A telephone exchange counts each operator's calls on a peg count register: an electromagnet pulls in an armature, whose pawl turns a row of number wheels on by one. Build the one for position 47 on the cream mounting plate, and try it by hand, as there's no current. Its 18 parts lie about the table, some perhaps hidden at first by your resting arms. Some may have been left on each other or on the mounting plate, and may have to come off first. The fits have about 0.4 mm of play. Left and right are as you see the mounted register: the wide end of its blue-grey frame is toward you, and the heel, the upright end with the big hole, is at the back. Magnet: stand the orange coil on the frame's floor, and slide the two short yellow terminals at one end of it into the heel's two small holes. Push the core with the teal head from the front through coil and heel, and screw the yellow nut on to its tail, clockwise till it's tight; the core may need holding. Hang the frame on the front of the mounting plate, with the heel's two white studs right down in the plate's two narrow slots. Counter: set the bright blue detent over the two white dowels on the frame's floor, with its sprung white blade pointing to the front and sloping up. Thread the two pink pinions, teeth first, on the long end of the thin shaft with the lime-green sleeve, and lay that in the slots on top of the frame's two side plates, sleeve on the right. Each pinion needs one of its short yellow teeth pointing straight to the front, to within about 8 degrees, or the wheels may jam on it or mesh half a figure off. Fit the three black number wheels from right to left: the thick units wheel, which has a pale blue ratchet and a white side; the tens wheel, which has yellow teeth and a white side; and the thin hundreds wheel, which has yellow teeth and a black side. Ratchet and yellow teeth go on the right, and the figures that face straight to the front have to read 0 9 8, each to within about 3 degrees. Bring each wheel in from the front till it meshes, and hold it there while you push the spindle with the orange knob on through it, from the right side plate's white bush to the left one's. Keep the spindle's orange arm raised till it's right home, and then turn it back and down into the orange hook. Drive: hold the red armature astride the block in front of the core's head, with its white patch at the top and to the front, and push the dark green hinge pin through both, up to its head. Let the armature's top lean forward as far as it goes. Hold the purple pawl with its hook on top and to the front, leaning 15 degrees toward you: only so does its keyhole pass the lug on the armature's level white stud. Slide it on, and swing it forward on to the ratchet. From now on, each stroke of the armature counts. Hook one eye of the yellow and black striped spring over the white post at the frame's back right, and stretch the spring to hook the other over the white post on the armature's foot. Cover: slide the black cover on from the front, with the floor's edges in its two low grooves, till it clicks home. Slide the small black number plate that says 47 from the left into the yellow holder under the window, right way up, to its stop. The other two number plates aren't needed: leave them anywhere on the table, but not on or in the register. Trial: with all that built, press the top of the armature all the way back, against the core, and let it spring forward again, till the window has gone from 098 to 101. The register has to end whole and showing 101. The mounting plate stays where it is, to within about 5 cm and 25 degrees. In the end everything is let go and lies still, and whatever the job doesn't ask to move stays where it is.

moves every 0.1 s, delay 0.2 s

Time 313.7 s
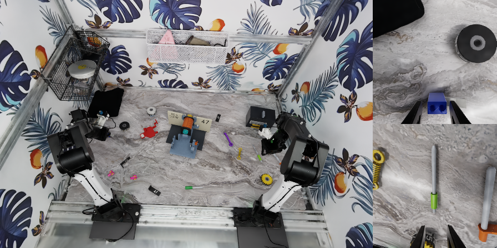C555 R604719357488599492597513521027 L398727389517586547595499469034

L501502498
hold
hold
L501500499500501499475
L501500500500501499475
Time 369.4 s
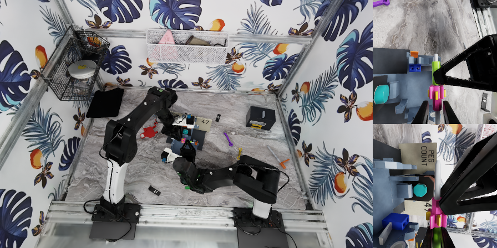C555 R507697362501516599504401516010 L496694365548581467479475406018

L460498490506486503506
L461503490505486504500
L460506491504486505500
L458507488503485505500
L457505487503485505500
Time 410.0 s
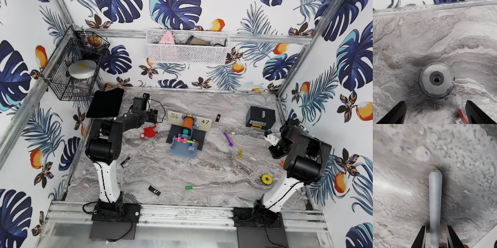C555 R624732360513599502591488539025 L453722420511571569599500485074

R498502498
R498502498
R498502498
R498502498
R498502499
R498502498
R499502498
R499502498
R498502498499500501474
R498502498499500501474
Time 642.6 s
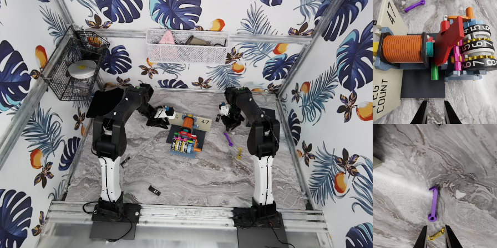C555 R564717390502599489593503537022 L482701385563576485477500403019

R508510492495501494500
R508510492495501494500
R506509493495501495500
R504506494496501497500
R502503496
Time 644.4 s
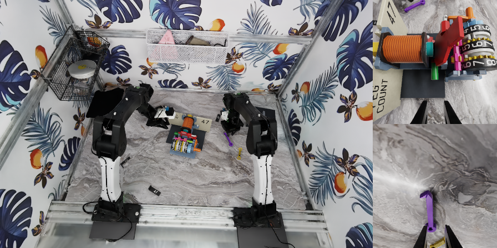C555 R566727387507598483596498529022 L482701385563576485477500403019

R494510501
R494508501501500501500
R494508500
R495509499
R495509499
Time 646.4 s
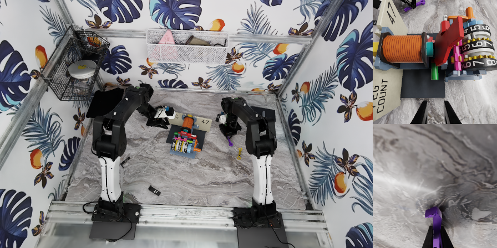C555 R565733386506599484596499528008 L482701385563576485477500403019

R500499500500500500493
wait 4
R499488499500498501493
R497477498501497502493
R491466499507493507493
R485455502513489511493
R481450503519486514493
R479450505522485515493
R479457504521485515493
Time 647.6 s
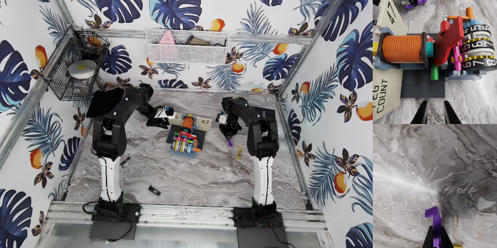C555 R562726384500599489594504534008 L482701385563576485477500403019

R479462503520485515493
R479464503520485515493
R478462503521485516493
R477460504522485516493
R476459505523485516493
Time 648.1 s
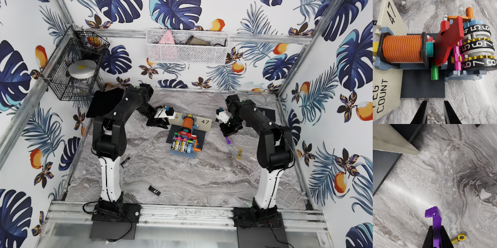C555 R556715381484599507586511549008 L482701385563576485477500403019

R476460504523484516493
R476461504523484516493
R476462504523484517493
R476462504524485517493
R476462504524485517493
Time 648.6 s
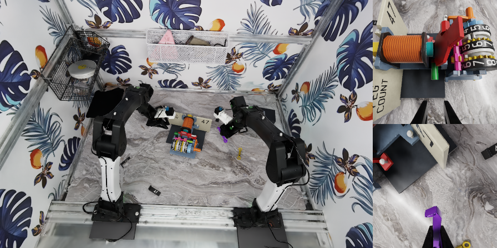C555 R549706378466592521576513564008 L482701385563576485477500403019

R476462504525485517493
R476463505526484517493
R476464504526484517493
R476464504526485517493
R477464504527485518493
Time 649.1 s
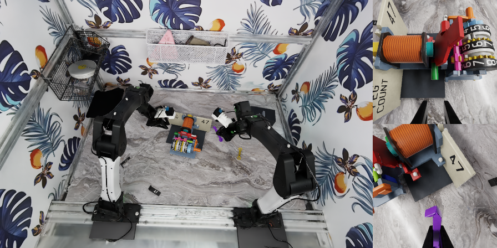C555 R542700375447579531563511577008 L482701385563576485477500403019

R477464503527485518493
R477464503528485518493
R477465503528485518493
R478465502529485518493
R478465501529485518493
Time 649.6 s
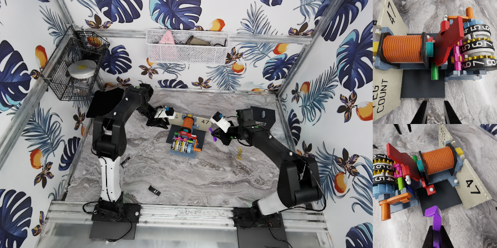C555 R535697373430562536549505587008 L482701385563576485477500403019

R478464499530485518493
R479464498529485518493
R479465497529485517493
R480468496528485517493
R481473496526486516493
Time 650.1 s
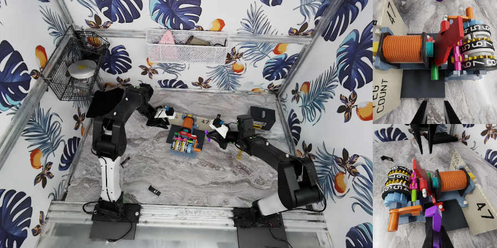C555 R529696370416541536536494593008 L482701385563576485477500403019

R482479496522488514493
R484482496519489512493
R484481498516492511493
R486483500514494509493
R488484501511496507493
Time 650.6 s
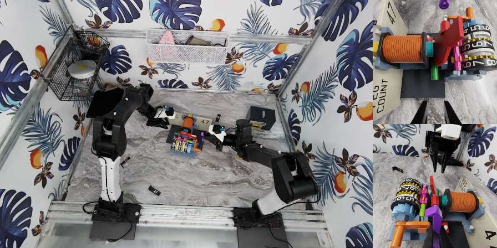C555 R523695367407524530526482595008 L482701385563576485477500403019

R490485502509497505493
R491486503508498504493
R490489504507499503493
R490490505506499503493
R493488506506500503493
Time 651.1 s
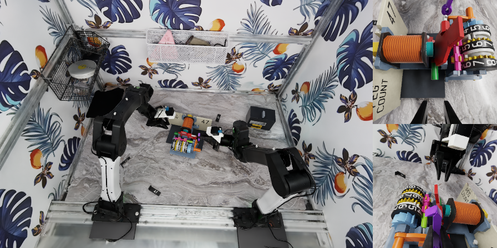C555 R519695367406519527522478595008 L482701385563576485477500403019

R496488507505501502493
R496488506505501502493
R496488506506500502493
R496488506506500502493
R496488506506501502493
R496488506506500502493
R496489506506500502493
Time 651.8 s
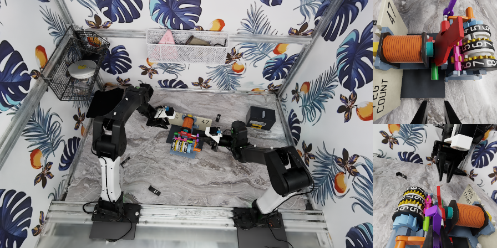C555 R519695367405519526522479595008 L482701385563576485477500403019

R496489506506500502493
R496489506506500502493
R496488506506500502493
R496489506506500501493
R496489506507500501493
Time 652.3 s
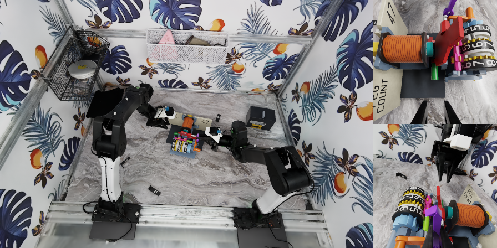C555 R519695367405519526522480595008 L482701385563576485477500403019

R496489506507500501493
R496489506506500501493
R496489506506500501493
R498488505506500501493
R499488505506500501493
R500487505506500501493
R501487505506500501493
R501487505506500501493
R501487505507500501493
R501487505507500501493
R501487505507500501493
R501487505506500502493
R501487504506500502493
R501489502505500502493
R500491501504500501493
R501497498
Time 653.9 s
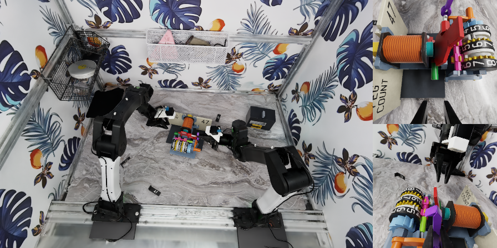C555 R519692368405517527523475594008 L482701385563576485477500403019

R501503497
R501505497
R501506497497500499493
R501506497497500499493
R501506497497500499493
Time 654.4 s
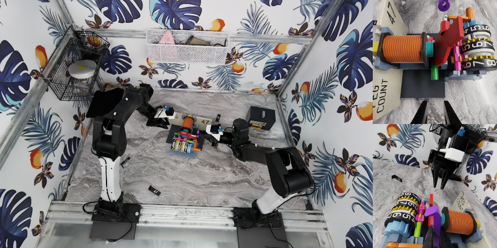C555 R519690369405515528523472593008 L482701385563576485477500403019

R501505497
R501505498
R501504498
R500503499
hold
hold
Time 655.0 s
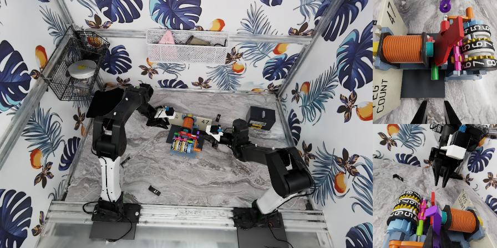C555 R519691368405516527523474594008 L482701385563576485477500403019

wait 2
R498500501501501501493
R497501501
R496501502502502501493
R495501503502502500493
R495503503501503500493
R496504504501504500493
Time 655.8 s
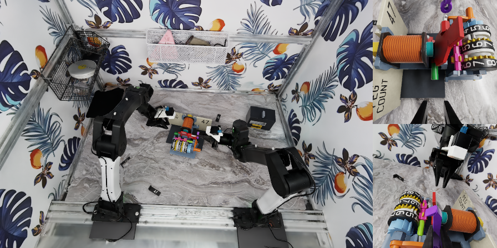C555 R518691367405515527523472593008 L482701385563576485477500403019

R496505504501504500493
R496505505500504500493
R496505505500504500493
R497505505499503500493
R498506504
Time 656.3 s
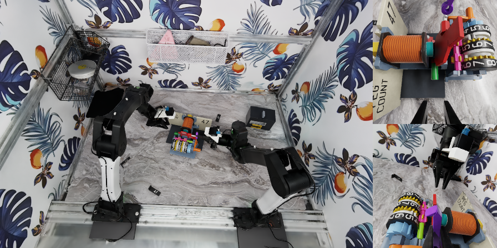C555 R517691367406515529524470592008 L482701385563576485477500403019

R498506505
R498506504
R498506503
R499503502
hold
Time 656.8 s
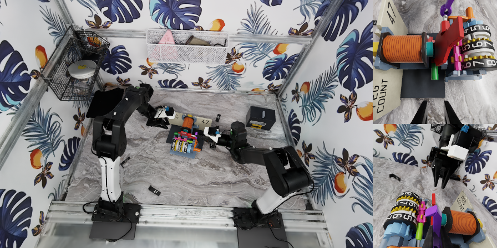C555 R517692368406515531526471592008 L482701385563576485477500403019

hold
hold
hold
hold
R499500500
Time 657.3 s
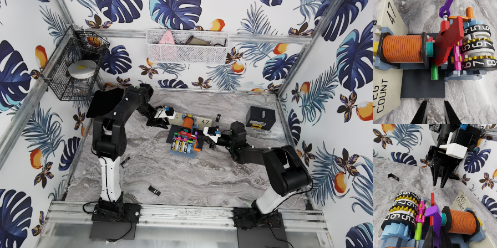C555 R516693368406515531526471592008 L482701385563576485477500403019

R498500501
R497500501
R496500502
R494498503
R493497504
R492495505
R491493506
R489492506
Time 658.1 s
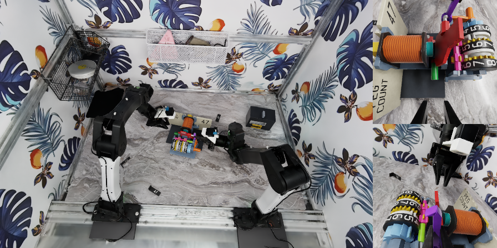C555 R515694368406516531526473593008 L482701385563576485477500403019

R489492505
R493493505
R496493505
R498492506
R498491506503501501493
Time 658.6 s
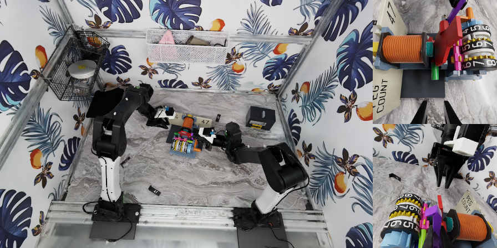C555 R512695368406517531525473593008 L482701385563576485477500403019

R498491506503501502493
R498491505503500502493
R498492504
R499494503
R500497501
hold
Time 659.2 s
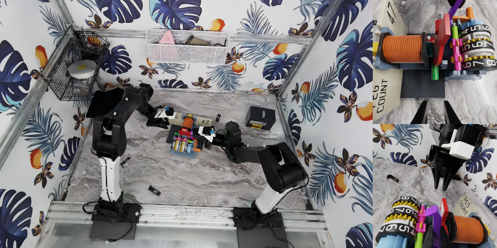C555 R512693370406515532526471592008 L482701385563576485477500403019

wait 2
R504500498
R507501497
R511501497
R513501495
R511501495
R510501493
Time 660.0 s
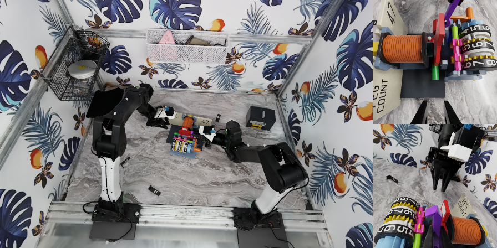C555 R513693370406514532527471592008 L482701385563576485477500403019

R510499492
R511499492
R512497493
R512496492
R510497492
